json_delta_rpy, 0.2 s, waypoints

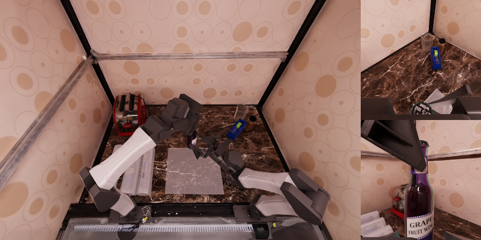R 284 -22 214, 68 71 20, 72 -69 0, 73. L 298 3 326, 61 -61 -51, -71 -71 0, 27. Camera -125 62 876, 64 -1 -77, -1 -100 0

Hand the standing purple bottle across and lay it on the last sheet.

{"right": {"position": {"x": 14.0, "y": 14.9, "z": 17.9}, "rotation": {"roll": 1.0, "pitch": -1.5, "yaw": -0.3}, "grip": 1.00}, "left": {"rotation": {"roll": -0.2, "pitch": 0.2, "yaw": 0.4}, "grip": 0.00}}
